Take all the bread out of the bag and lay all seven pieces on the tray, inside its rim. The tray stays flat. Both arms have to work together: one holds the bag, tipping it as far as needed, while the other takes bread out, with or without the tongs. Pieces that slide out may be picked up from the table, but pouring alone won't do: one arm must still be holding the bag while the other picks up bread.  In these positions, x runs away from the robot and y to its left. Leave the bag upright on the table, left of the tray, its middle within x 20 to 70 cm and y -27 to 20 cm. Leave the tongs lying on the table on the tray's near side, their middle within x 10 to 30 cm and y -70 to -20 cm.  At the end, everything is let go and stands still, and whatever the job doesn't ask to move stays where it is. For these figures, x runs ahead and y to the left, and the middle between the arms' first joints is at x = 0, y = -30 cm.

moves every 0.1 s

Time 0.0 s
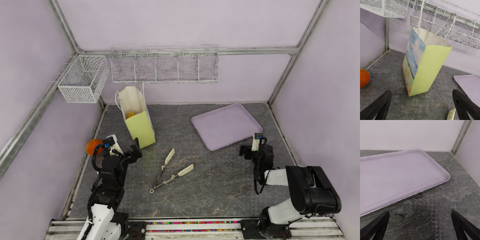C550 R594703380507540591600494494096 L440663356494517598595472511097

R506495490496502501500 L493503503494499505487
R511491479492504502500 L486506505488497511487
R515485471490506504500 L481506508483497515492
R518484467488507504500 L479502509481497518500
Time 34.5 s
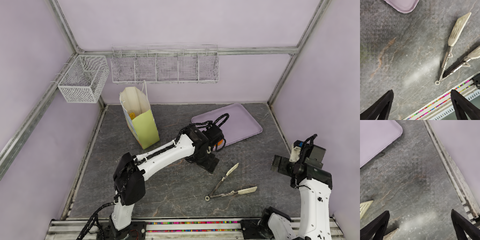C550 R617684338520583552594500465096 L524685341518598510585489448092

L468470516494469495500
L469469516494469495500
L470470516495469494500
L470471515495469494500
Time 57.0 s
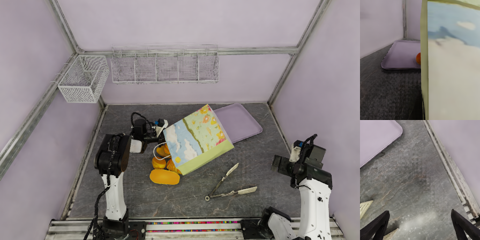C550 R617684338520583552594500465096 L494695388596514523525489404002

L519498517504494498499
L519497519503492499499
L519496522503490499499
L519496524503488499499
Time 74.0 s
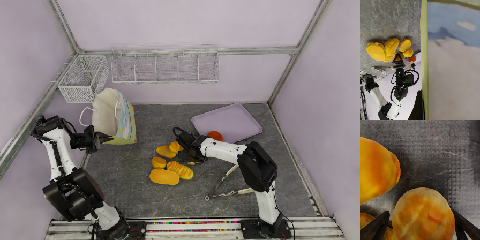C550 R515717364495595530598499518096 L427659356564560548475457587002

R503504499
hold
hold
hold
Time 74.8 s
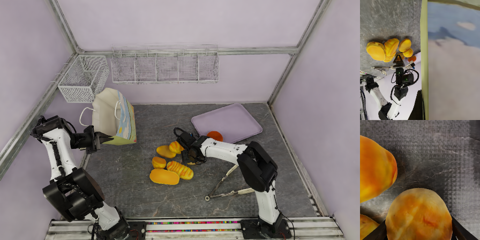C550 R515717363495595529598500518070 L427659356564560548475457587002

R501500500500500499480
R501500500500500499480
R501500500500500499480
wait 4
R500475501
R500451501
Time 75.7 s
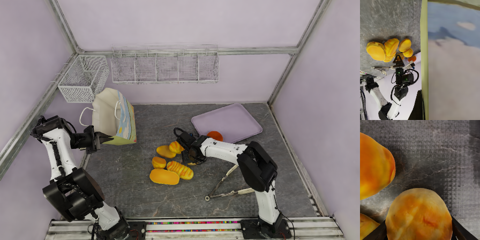C550 R516716363497596528598498518070 L427659356564560548475457587002

R505431506
R512420509
R528434513502502502490
R539451516502503502490
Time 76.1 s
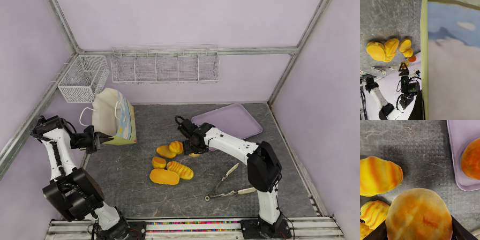C550 R519699367497596528599498516070 L427659356564560548475457587002

R543468517501504501490
R528479511
R525482511
R526482514502500504490
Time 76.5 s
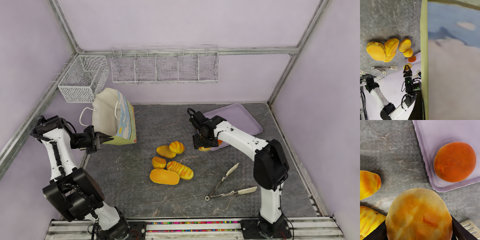C550 R531697373501596526599496512070 L427659356564560548475457587002

R531482518503501504490
R528482516503501504490
R527484515503501504490
R526484515503500504490
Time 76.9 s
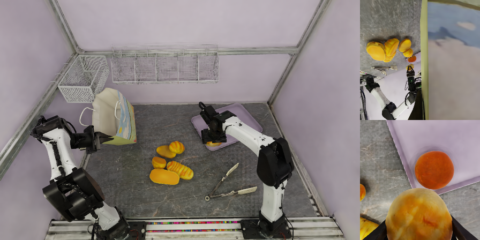C550 R542697379502597526600496508070 L427659356564560548475457587002

R531484517504500504490
R525484515504500504490
R525484516505500504490
R525484518505500504490
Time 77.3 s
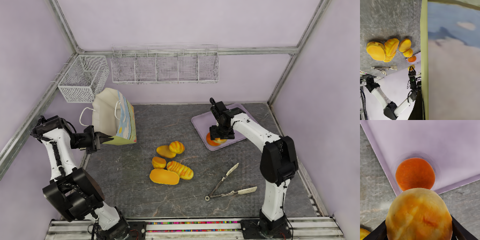C550 R552697384503597524600496505070 L427659356564560548475457587002

R529484522505500504490
R524483520505501504490
R523483523506501504490
R523486524505500504490
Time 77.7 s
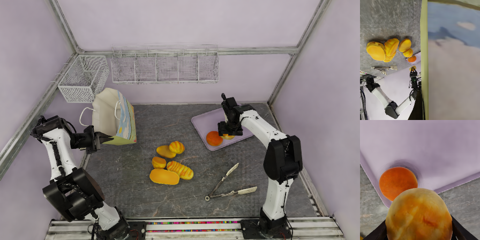C550 R563695389502597526600497501070 L427659356564560548475457587002

R528489526504500503490
R523492522503500503490
R524494521502500502490
R524493521502500502490
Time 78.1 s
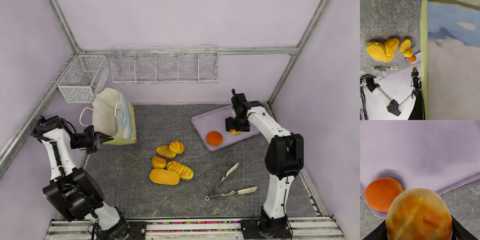C550 R573695396503597526600498498070 L427659356564560548475457587002

R529492525503500502490
R524492520503501502490
R526493520502501502490
R526493521502500502490
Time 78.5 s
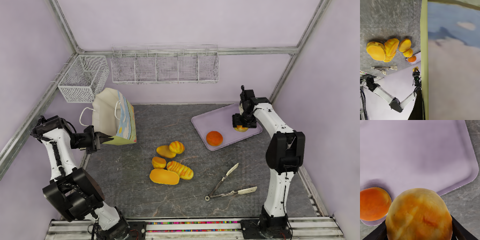C550 R583694402504596526600498495070 L427659356564560548475457587002

R530492526503501502490
R524493519502500502490
R525494518502501502490
R526494519
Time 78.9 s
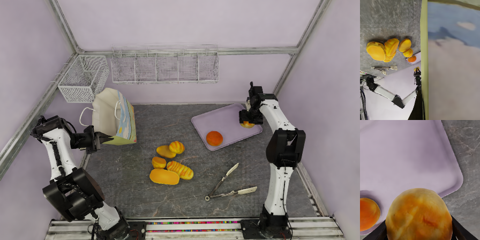C550 R594694408505596526600497492070 L427659356564560548475457587002

R530494523502501502490
R524495518
R521507514
R517517511501500502490
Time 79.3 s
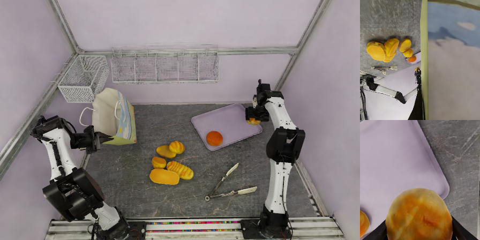C550 R604696414505597525599497489070 L427659356564560548475457587002

R518524516
R512528516503500502490
R507526515505500502490
R501521512506499501490
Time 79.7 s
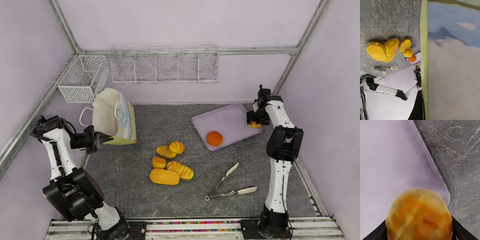C550 R608707415505597522599498488070 L427659356564560548475457587002

R497517511506499501490
R496511511506499501490
R496503513507499501490
R497502511506499501490
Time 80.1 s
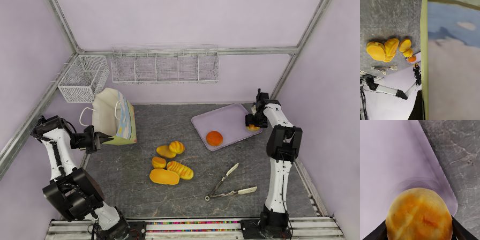C550 R608713415505597523599497489070 L427659356564560548475457587002

R497503509505499502490
R496505507504499502490
R495506506504499502490
R496507506504499502490
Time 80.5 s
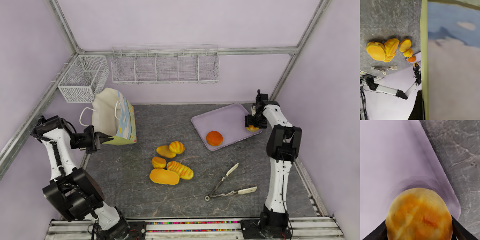C550 R608715416505597524599498489070 L427659356564560548475457587002

R496506506504499502490
R496502507504499501490
R496499507504499501490
R496498506503499501490
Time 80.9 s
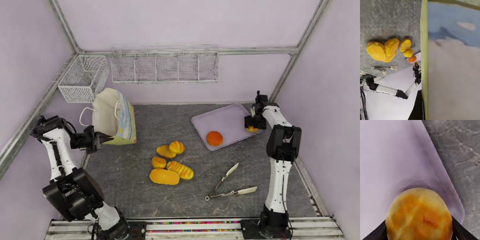C550 R608717416505597525599498489070 L427659356564560548475457587002

R496498505503499502490
R496498505503499502490
R496499505503499502490
R496499504
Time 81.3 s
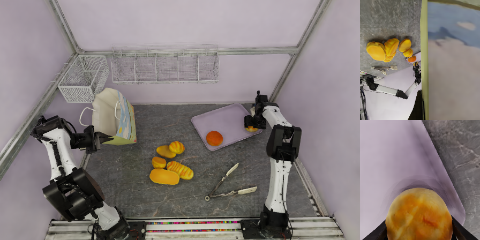C550 R608717417504596526599499489070 L427659356564560548475457587002

R497498503
R498497502
R499497501
R500497500
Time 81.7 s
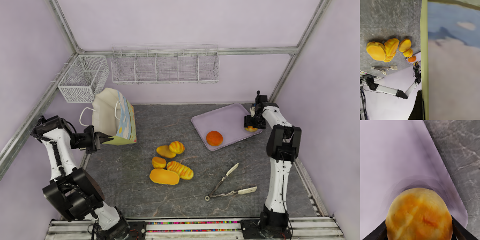C550 R607717417503596527599500489070 L427659356564560548475457587002

R500497500
R500497500
R500497500
R500497500
R500497500
R500497500
R500497500500500499522
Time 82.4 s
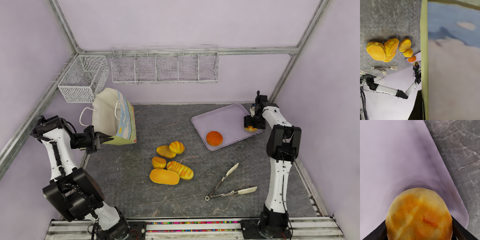C550 R607717417503596527599500489071 L427659356564560548475457587002

R500497500500500499522
R501497500500500499518
R502497500
R502497500
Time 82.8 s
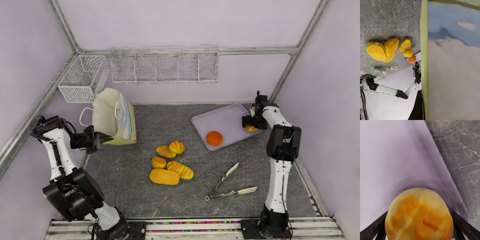C550 R607717417503596527599500490090 L427659356564560548475457587002

R501497500
R501497501
R501497501
R501473501502501500500
R500449502
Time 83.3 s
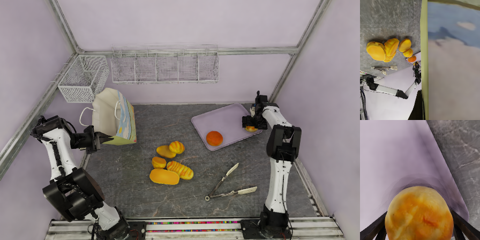C550 R607715417503597526599500490090 L427659356564560548475457587002

R496427501504500499500
R492417498506500499500
R478441484503494501500
R466466477501487502500
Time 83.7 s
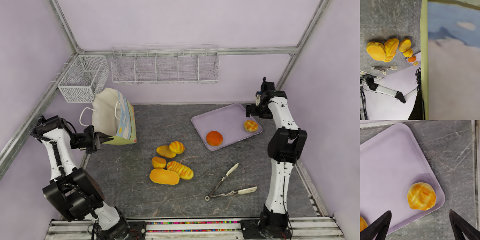C550 R605692418503594534600500492090 L427659356564560548475457587002

R467488479500486503500
R463501482500484503500
R461505487503483504500
R459504488505482504500
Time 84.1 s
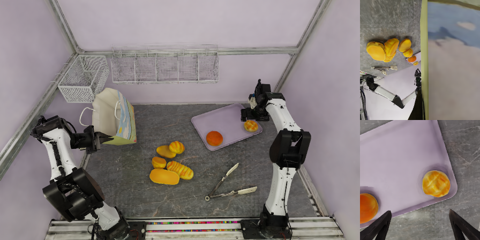C550 R595691409496595531600502507090 L427659356564560548475457587002

R454498489508481505500
R454494491510481505500
R455495492510481505500
R455497492509481505500
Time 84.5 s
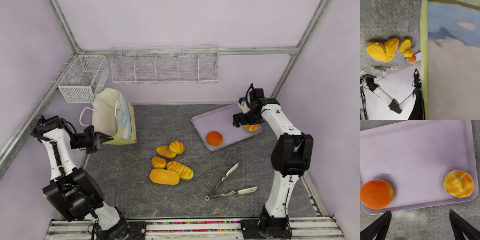C550 R581690403487593535597504525090 L427659356564560548475457587002

R454499491508481505500
R455500490507481505500
R454500489507481505500
R454499488508481506500
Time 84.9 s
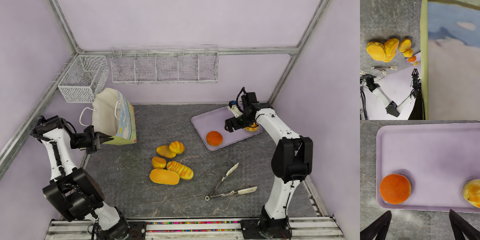C550 R569691398477591535590506543090 L427659356564560548475457587002

R455499487508482506500
R454499486507481506500
R453498487507481506500
R454499487507481506500
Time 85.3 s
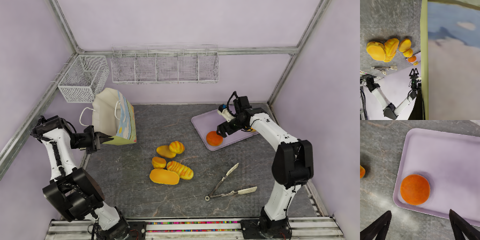C550 R556690392468588535580506559090 L427659356564560548475457587002

R454500485507481506500
R454500484506481506500
R455500485506481506500
R453499485506481506500
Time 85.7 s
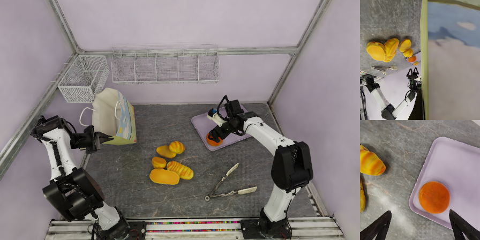C550 R543690386459585532568505573090 L427659356564560548475457587002

R453500483506481506500
R454500483506481507500
R454500482506481507500
R455499482506481507500
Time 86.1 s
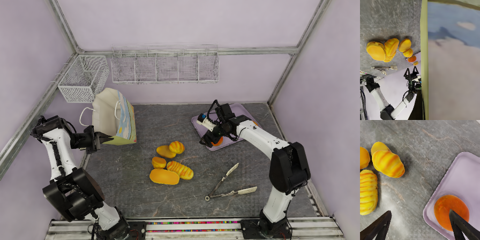C550 R530691380451583527553504585090 L427659356564560548475457587002

R457499483506482506500
R467500488504487506500
R473501490503489505500
R476503491502490505500
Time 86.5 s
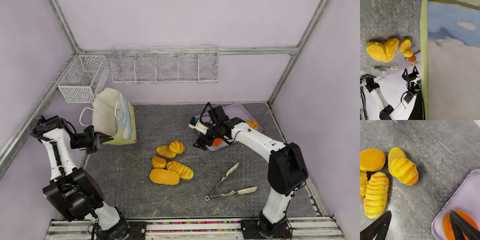C550 R521689376445580524542501591090 L427659356564560548475457587002

R476505490502490504500
R476505490501490504500
R480507492501492503500
R483507494500493503500
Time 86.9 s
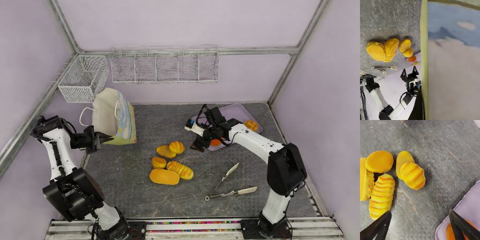C550 R516689373442578522535500594090 L427659356564560548475457587002

R484508496500494503500
R484508496499494503500
R483509496499494503500
R483509496499494503500
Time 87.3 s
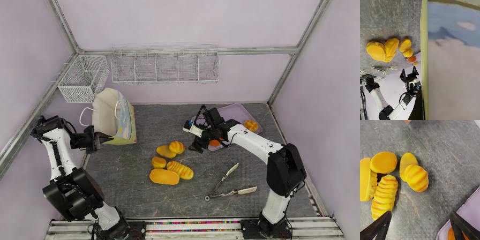C550 R514688372441578520531499595090 L427659356564560548475457587002

R486509498499495503500
R488509500499497503500
R490510502499498502500
R491510502498498502500
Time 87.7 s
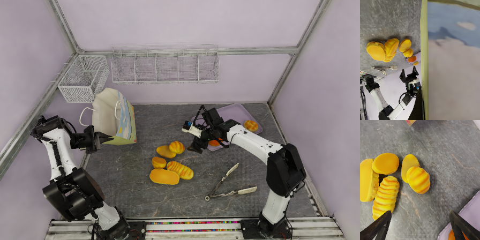C550 R513688371440577520529498596090 L427659356564560548475457587002

R491511501498498502500
R491511501498498502500
R492509501
R494505500
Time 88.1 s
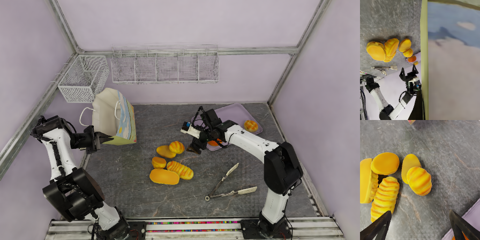C550 R511691372439577518528500596090 L427659356564560548475457587002

R497500500
hold
hold
hold
